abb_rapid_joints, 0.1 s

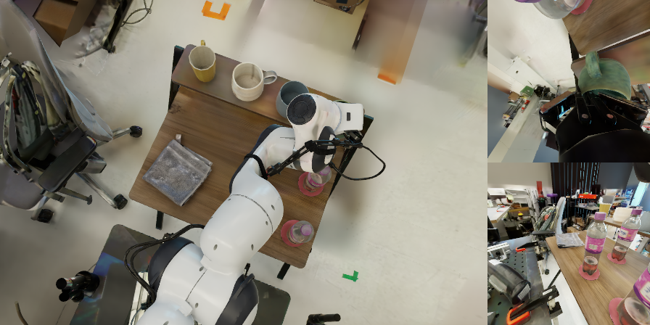R joints -5 60 -12 -62 -24 146 35, 855 -232 209, 37 -45 -81, 49 84 -24, 10. Camera 391 -90 1264, 22 10 -97, 40 -91 0
MoveAbsJ [-4.8,59.6,-11.6,-61.6,-23.7,146.4,35.2], vmax, fine, tool0;
g_MoveTo 9.7;

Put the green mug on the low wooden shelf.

MoveAbsJ [-5.8,61.8,-11.0,-58.4,-23.1,147.2,34.5], vmax, fine, tool0;
g_MoveTo 0.5;
